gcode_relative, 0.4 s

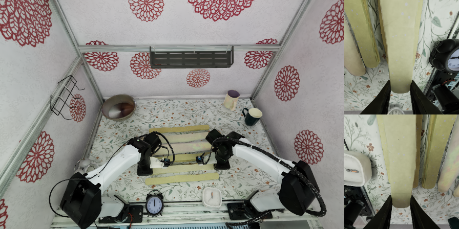R 193 -168 92, 0 1 -100, 100 2 0, 35. L 175 187 92, -1 -1 -100, -100 -6 1, 35. Camera -119 70 892, 63 -2 -77, -3 -100 0

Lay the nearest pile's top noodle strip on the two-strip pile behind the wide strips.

T1 G91 G1 X96.8 Y-4.5 Z-1.6 A-0.6 B-1.2 C0.0 S24.7
T2 G91 G1 X96.2 Y0.2 Z-1.7 A0.5 B-1.0 C-0.1 S24.1
